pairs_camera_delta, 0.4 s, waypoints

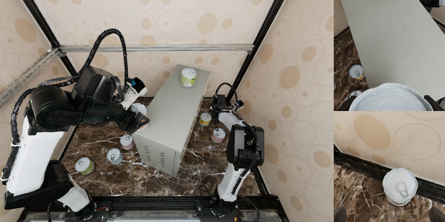R 401 32 836, 76 11 64, 36 75 -55, 96. L -98 11 470, 51 8 86, 69 56 -46, 74. Camera 799, 0 -64 -77

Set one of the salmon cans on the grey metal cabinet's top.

R: position x=+11 y=+26 z=+17 rotation rx=-4.3 ry=+4.7 rz=+2.1 grip=+1 | L: position x=+20 y=+1 z=+4 rotation rx=-0.4 ry=+1.5 rz=+1.8 grip=-15
